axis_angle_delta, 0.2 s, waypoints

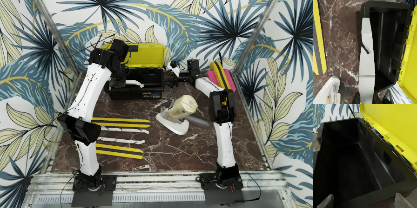R 558 -48 141, 26 92 -29, 96 -28 -4, 76. L 400 177 288, 42 2 -91, 91 -1 42, 14. Camera -140 24 891, 56 -2 -83, -2 -100 1

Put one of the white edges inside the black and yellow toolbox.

right position: 0.0 -0.2 -1.3; rotation: -0.73 0.57 -0.38 2.6; gripper: 7.6
left position: 8.9 -2.9 1.1; rotation: -0.09 -1.00 0.04 15.8; gripper: 0.0
